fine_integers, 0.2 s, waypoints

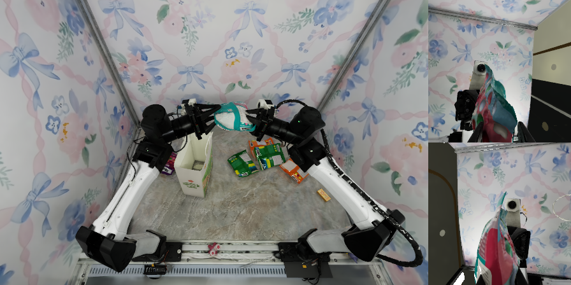R 306 -10 493, 32 93 16, 0 17 -99, 20. L 307 63 506, 39 -91 15, 8 19 98, 37. Camera -116 78 887, 62 -1 -78, 0 -100 1
30616,-995,49309,-13910,2749,-2289,1968,30716,6336,50583,13709,3938,2079,3650

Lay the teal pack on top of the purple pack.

30616,-995,49309,-13910,2749,-2289,1896,30716,6336,50583,13709,3938,2079,3428
